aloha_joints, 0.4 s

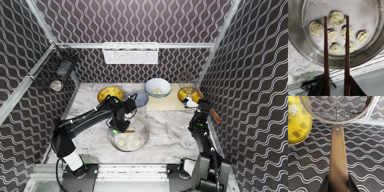R joints -15 66 33 24 16 -94, 360 -450 250, 85 -51 -15, 18 1 98, 27. L joints -49 100 91 -84 2 -23, 196 69 167, -7 3 -100, -44 -90 0, 39. Camera -124 -68 892, 63 0 -78, 0 -100 0
[-0.861, 1.754, 1.594, -1.469, 0.033, -0.399, 0.42, -0.268, 1.153, 0.579, 0.415, 0.275, -1.634, 0.29]

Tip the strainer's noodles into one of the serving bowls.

[-0.861, 1.754, 1.594, -1.469, 0.033, -0.399, 0.40, -0.047, 1.103, 0.789, -0.164, 0.432, -1.327, 0.00]
